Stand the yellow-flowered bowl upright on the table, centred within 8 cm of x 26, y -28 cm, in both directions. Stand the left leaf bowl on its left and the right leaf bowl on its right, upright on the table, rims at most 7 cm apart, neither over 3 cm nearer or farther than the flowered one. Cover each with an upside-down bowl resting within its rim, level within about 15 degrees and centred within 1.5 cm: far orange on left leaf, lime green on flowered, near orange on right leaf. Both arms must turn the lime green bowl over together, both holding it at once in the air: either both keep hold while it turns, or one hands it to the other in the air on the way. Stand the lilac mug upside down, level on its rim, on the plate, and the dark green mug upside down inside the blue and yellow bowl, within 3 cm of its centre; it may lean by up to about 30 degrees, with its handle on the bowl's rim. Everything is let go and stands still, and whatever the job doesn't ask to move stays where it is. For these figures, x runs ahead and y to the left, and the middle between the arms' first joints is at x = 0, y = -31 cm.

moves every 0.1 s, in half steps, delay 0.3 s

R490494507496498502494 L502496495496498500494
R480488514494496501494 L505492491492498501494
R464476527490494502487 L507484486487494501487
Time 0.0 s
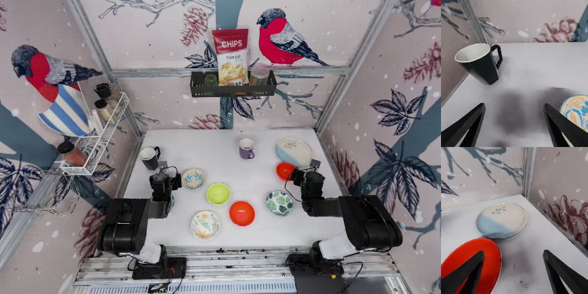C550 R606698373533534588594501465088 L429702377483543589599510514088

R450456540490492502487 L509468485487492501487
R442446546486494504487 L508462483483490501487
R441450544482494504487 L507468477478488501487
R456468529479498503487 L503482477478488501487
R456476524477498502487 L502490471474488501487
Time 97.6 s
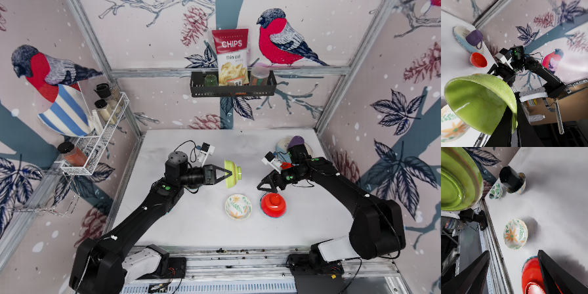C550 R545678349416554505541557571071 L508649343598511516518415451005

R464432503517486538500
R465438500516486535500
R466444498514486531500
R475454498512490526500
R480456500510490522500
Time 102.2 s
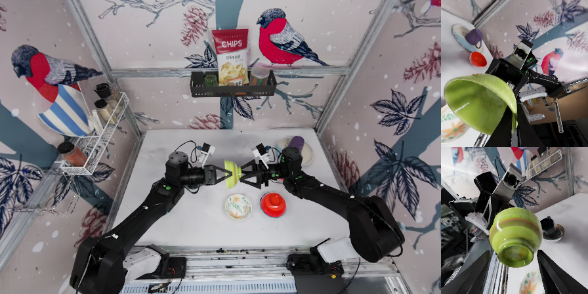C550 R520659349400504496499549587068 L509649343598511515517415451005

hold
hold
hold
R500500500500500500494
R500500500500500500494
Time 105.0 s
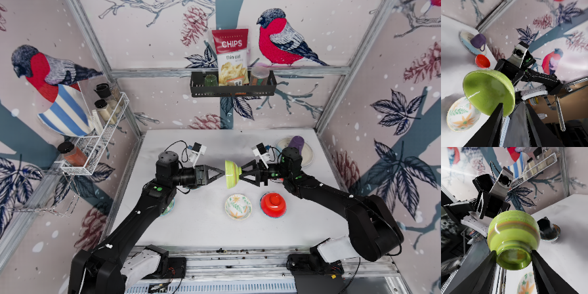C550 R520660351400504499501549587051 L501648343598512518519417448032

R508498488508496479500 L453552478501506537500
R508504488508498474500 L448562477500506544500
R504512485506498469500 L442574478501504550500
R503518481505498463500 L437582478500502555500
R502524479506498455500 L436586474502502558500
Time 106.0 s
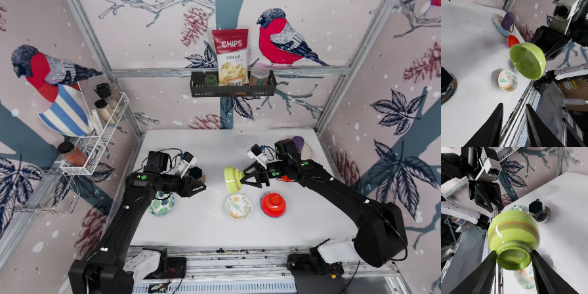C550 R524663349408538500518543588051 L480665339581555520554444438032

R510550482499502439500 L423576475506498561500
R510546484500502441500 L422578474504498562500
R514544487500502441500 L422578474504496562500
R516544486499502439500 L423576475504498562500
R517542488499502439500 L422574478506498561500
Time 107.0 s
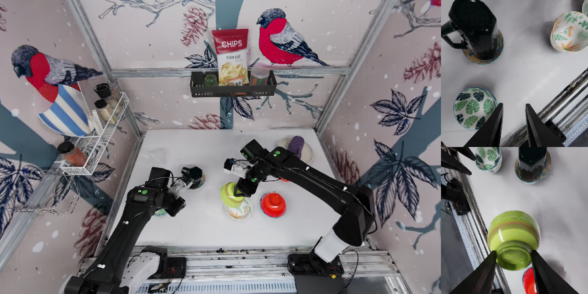C550 R520675343454589501539520590051 L455689334527591531573501432032

R531532486498508452500 L444532497507494541500
R532530488497506460500 L455524498506494532500
R529528491497506464500 L462518498505494526500
R524528494497504469500 L466520493504496523500
R521524493497504473500 L473516493501496517500
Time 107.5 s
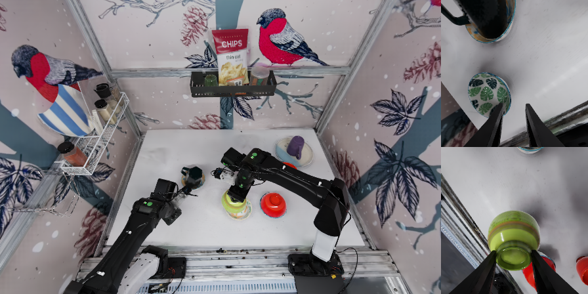C550 R519680341481598502544507590051 L445698332501593536568526432032

R521520493497502479500 L480510494499496513500
R521516493498502486500 L486506493500496509500
R519516494497502488500 L488506492496496506500
R521522493497502488500 L489508490495496504500
R520528491495500489500 L489508490495496504500
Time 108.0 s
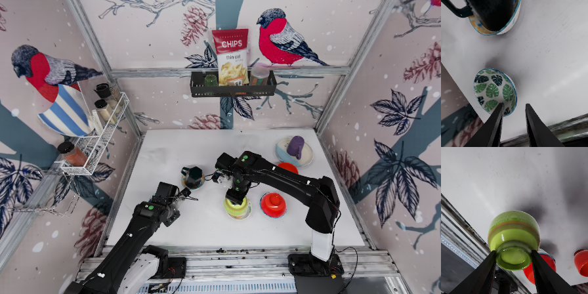C550 R519685340493600503546501589051 L441699333491591541565536433032

R520524491495500489500 L491508491495496504500
R518516492496500491500 L493508490495496504500
R516510493496500491500 L494506492
R518510492496500491500 L497506493
R520508491495500489500 L499504494
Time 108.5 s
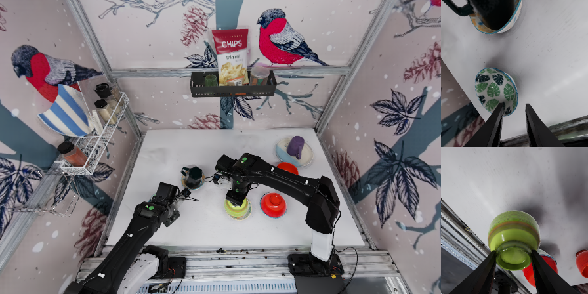C550 R520687340494600503546500589051 L440700333489591541565538434032

R520508491495500489500 L500504496
R518508492495500489500
R516506493496500491500
R513506494497500493500
R507506497
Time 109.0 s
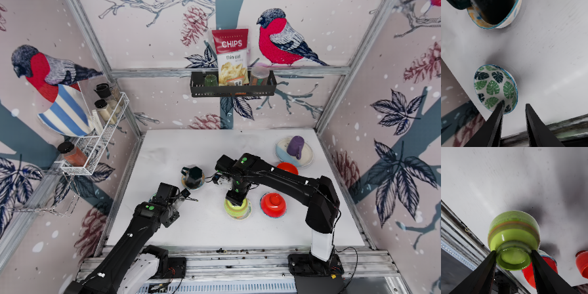C550 R520687340494600503546500589051 L439700332488591539565537434032

R504504498
hold
hold
hold
hold
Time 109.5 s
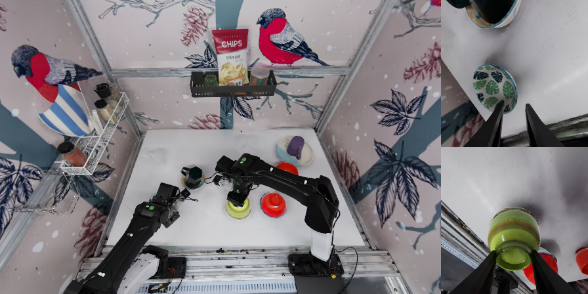C550 R522688340498600501546500589051 L440700332488591539565537434032

R500504500 L502512505501502497500
R500508500503500503500 L503526512503504497500
R500514500 L500540520503504497500
R497512503 L499544531505504498500
R490502507505500506500 L499534536509504496500
R490502507506500508500 L500524539511504495500
R492502506505500506500 L504506533513504494500
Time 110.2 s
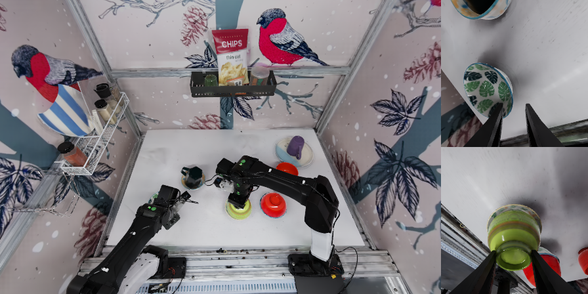C550 R523691339501600500546500589051 L439706331487592536565536433032

R495502502 L507496530511504495500
R496502502 L507492521509504496494
R496504502 L505492515507504497494
R496504502 L504494514505504498487
R496504502 L503494512505504498487
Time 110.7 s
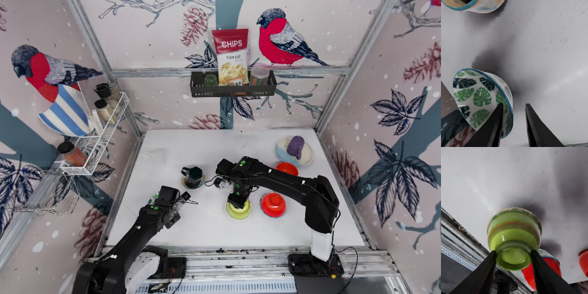C550 R522692339499600501546499589051 L438711334487592537565536433032

R496504502 L502496510504502498488
R496504502 L502496505504502498491
R496504502 L502498504502502499493
R496504502 L501498502499500498495
R496504502 L501500497499500498495
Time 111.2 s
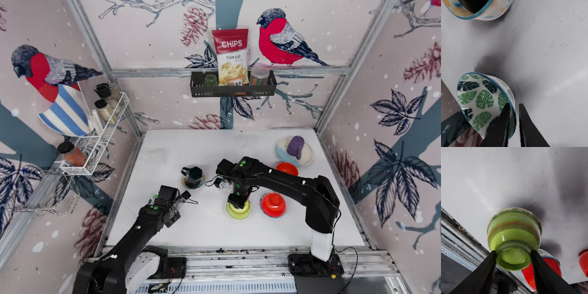C550 R522692339499600502546499589051 L438711335489591540565537433009

R496504502 L502502495497500499495
R496504502 L502502495
R496502502 L502502495
R496502502500500500522 L501502493497502499504
R498502501500500500522 L502502495
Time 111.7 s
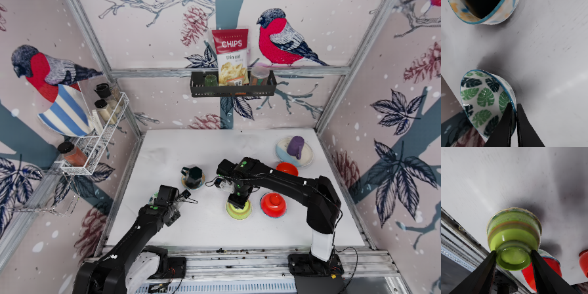C550 R522692339498600502546499589051 L438710336489590542565538434006

R498500501498500501514 L502502495
L502502495
L502502495
L502502495
L500488496
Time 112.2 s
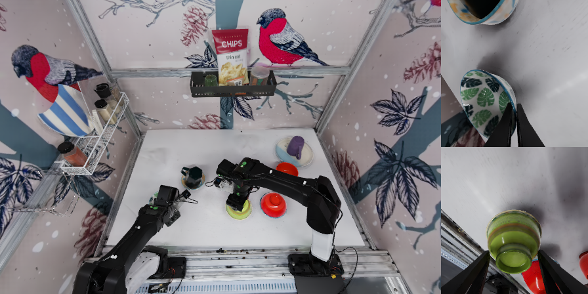C550 R522692340497600503546499589072 L438710336489590542564538434006

R500496500 L500474496
R500496500 L515454493498504501500
R501496502 L527438497501508502500
R501478502 L550432504508516503500
R501462502 L565434508513518501500
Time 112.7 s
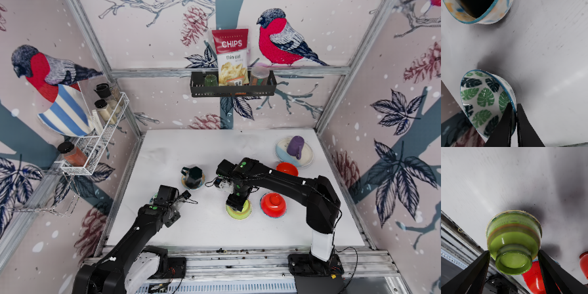C550 R522693339497600503546499589072 L439709334491592538564535431006

R502458499 L559446509514514502500
R522462514501504497500 L559458509514512502500
R543468527501508493500 L562460511517512503500
R551468536503510492500 L566464516519514503500
R561472547506510493500 L570472519518514501500
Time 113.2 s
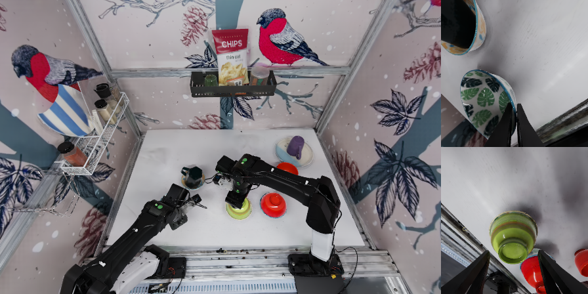C550 R521687340496600504546499589072 L452703329499594534551530419006

R567476551507508492500 L571478521520512500500
R573478555509508491500 L578482522522514499500
R554478542508504494500 L560478530524506496500
R555484539509502496494 L560480536525504493500
R560490541510502498494 L564484539526504490500
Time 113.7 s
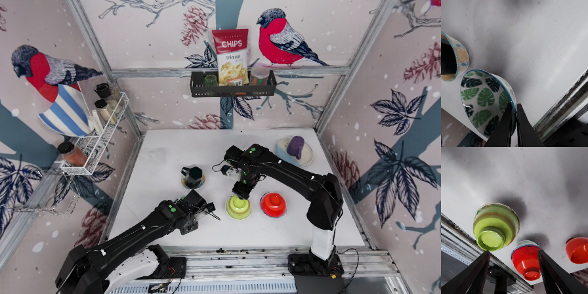C550 R529684347499600504553497584072 L465702325503595531535528411006

R573496546512504497487 L575492534525510491500
R560496536512504497487 L565486537524506489500
R559500535512502497487 L551492541526500488500
R559504535513500499487 L541498543526498488500
R570512539513502499487 L540508539525498491500
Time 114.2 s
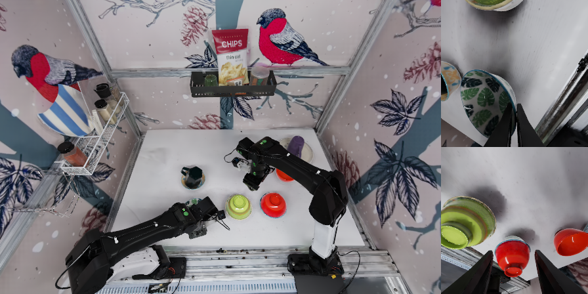C550 R543684357504600505560493580059 L475706322505595529522528406006

R559504533513502499490 L529508535521496493500
R558506535515500500495 L522504534521496493500
R558510535515500500500 L517506532517494494500
R567518538514500498500 L512512527515494495500
R554510533513500499500 L511510524514494498500
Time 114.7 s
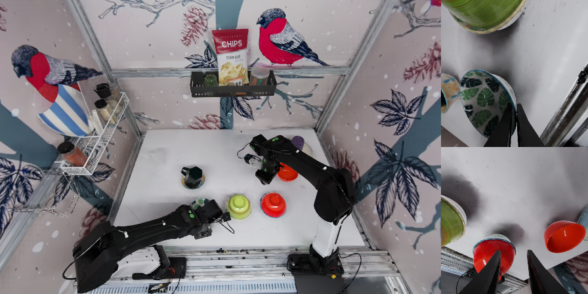C550 R555688363507600506564491576037 L481709323509594533520530407006

R555510534514500498500 L506508519513494499500
R558514537514500498500 L503506516509496500500
R557516534513500499500 L502506514508496499500
R561516534512500497500 L501506513508496499531
R557516534514500496500 L503506512508496499531
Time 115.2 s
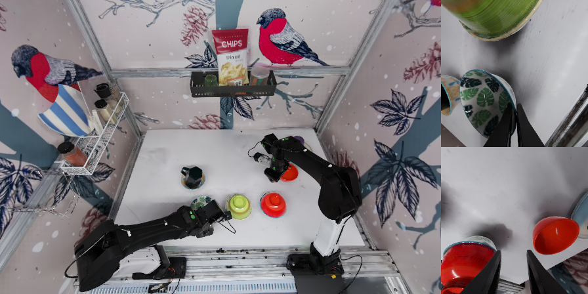C550 R567693369508599509566488574037 L482709325510592537521534408006

R537512523510498498500 L503502512506496499519
R519506513507496497500 L508494514507496497500
R505500506505494498500 L506492513507496497500
R502500504505496498500 L504492509
R503500501505496498500 L501476497
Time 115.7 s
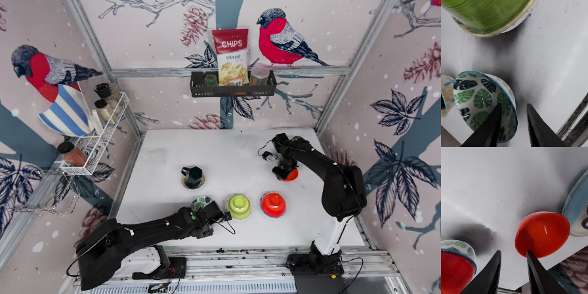C550 R577697374509599512569485571037 L482711325510592537521534409036

L501460487
L506438489495500489500
R500494500 L509420496490498478500
R499490503 L511420504482498469500
R498490501 L510430508475500463500
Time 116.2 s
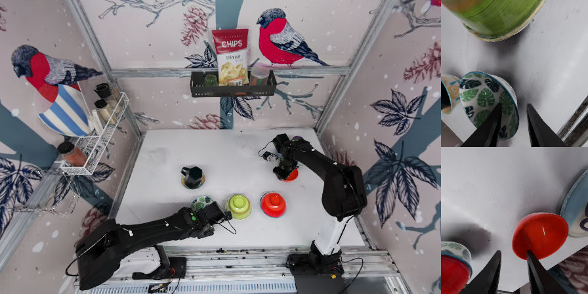C550 R578698374510599513568484572037 L483709325510591540522537410036

R497492499 L514440507470504459538
R499496498 L521442504469508455538
R499500498 L529438502469512450521
L535432504472512447500
L537432505473512444500
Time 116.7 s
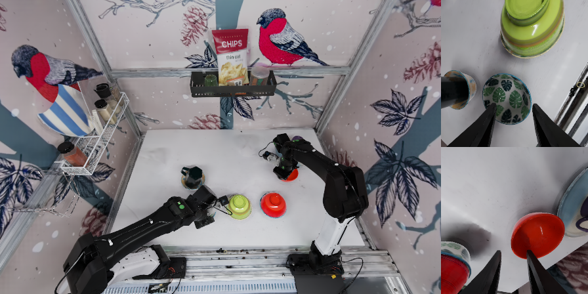C550 R578697374510598516567482572037 L483696330526590534536523410063

L539434504471514445500
L539436504470514443500
L539430504472514442500
L537426505474512442500
L538422507474512442500
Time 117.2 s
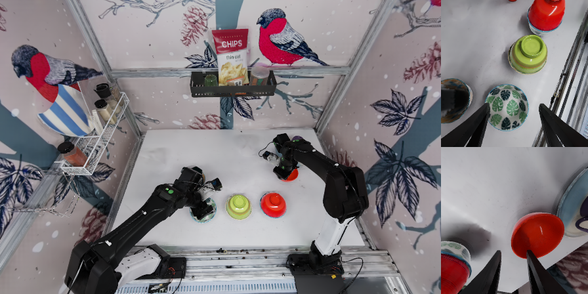C550 R578697374510598516567482572037 L486687336552583522543497410074

L536420508473510440500
L535420510472508438500
L534416511474508437500
L535412515476506436500
L532408518478506437500
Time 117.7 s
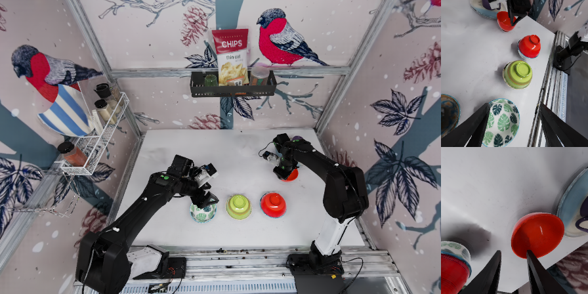C550 R578697374510598516567482572037 L491679340574566510538470413074

L531410519481506438500
L522424514487506451500
L518430511489506457500
L514442507487506462500
L511452506486506465500
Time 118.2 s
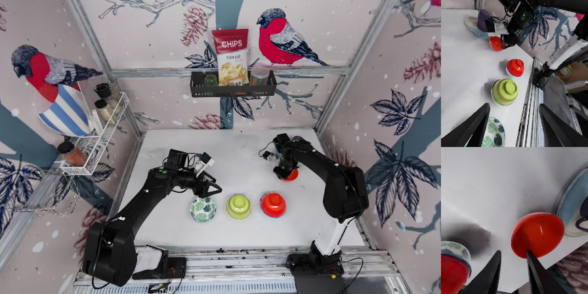C550 R578697374510598516567482572037 L496669345591541504528447420074

L506462504489506472500
L505466502493506475500
L503466503494506476500
L503468503495506478500
L500472500498508481500
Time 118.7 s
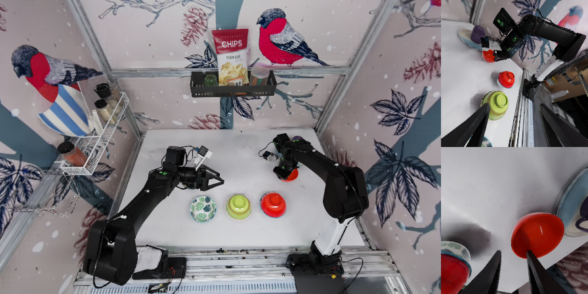C550 R578697374510598516567482572037 L499662347597525503519437425074

L500472500499508483500
L500476500497506484500
L499482498499506487500
L498486496500506491500
L498488495502508495500
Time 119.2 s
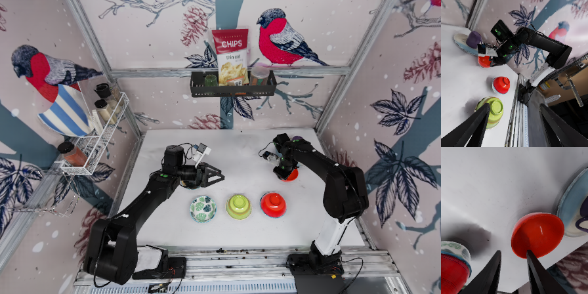C550 R578697374510598516567482572037 L501658349599516503513432428074

L497492493502508495500
L497494493502508495500
L497494493503506497500
L496496495503506497500
L498498495
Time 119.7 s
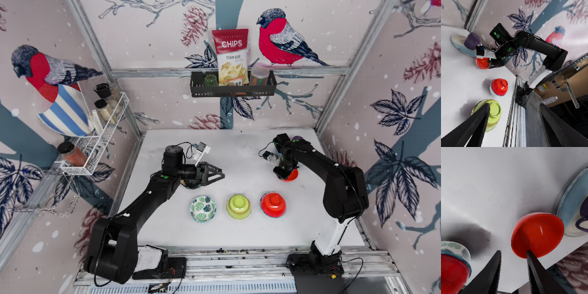C550 R578697374510598516567482572037 L501657349599513503511431429074

hold
hold
hold
hold
hold
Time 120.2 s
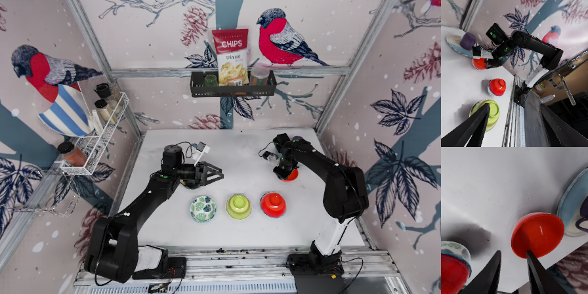C550 R578697374510598516567482572037 L501656348599511500507431428074

R498516501
R498530501497500499500
R499548503
R501562508
R502558510
R502546514
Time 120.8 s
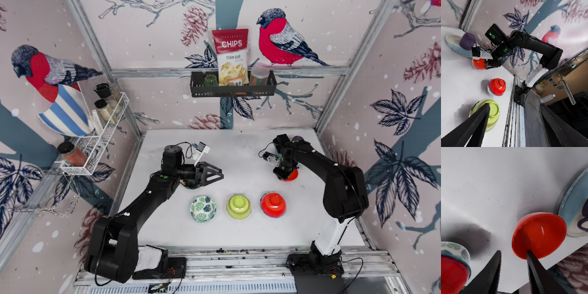C550 R578698374510598515567482572037 L501656348599511500507431428074

R503526516
R502514514
R502508510503500501494
R502508505500500500494
R503508503500500500487
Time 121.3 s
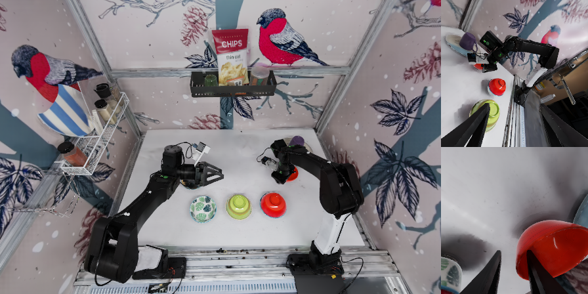C550 R578707374511599513567483572037 L501656348599511500507431428074

R503508503500500500487
R503506503500500500487
R503506501500500500492
R503504501
hold
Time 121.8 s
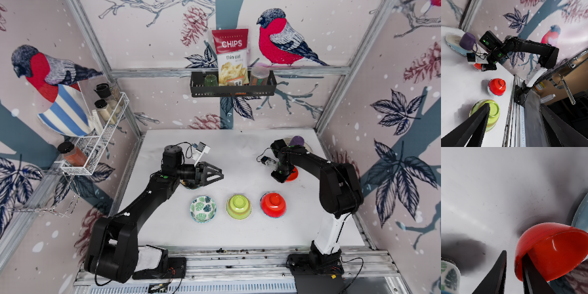C550 R578707375510598514567482572020 L501656348599511500507431428074

hold
hold
R499500498500500500495
R499500498500500500495
R499500498500500500494
R499500498500500500495
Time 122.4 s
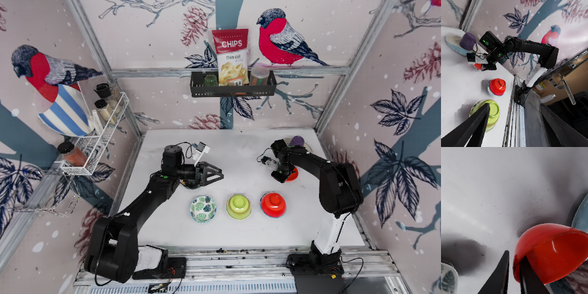C550 R578708375510598515567482572011 L501656348599511500507431428074

R499500498500500500495
hold
R502500499500500500504
R502482499
R501466497
R488444492502500510500
R477424488505502520500
R461408482511506534500
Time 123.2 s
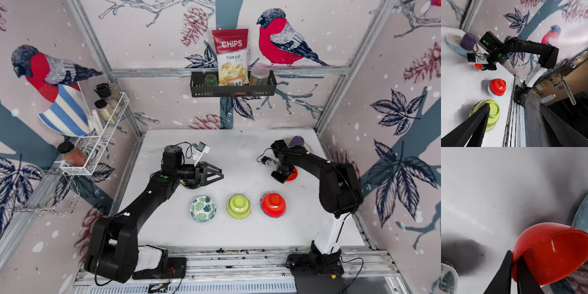C550 R578708375510598515567482572005 L501656348599511500507431428074

R449394484518508545500
R441394485522512554500
R437404478519512557500
R436418474516514559500
R431418478516514561500
